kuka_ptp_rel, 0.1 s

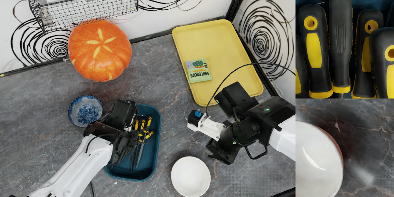R joints 10 80 57 -65 -18 -23, 220 -213 121, -1 31 -95, 55 -79 -26, 25. L joints -39 125 87 -36 -1 -5, 366 9 19, 24 -15 -96, -56 -83 -1, 3. Camera 148 -3 754, 41 -13 -90, -31 -95 0

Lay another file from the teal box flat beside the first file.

R: GRIP(26.5)
L: PTP_REL {A1 -0.40, A2 -1.99, A3 3.61, A4 -5.15, A5 -0.06, A6 -0.39}
L: GRIP(0.0)
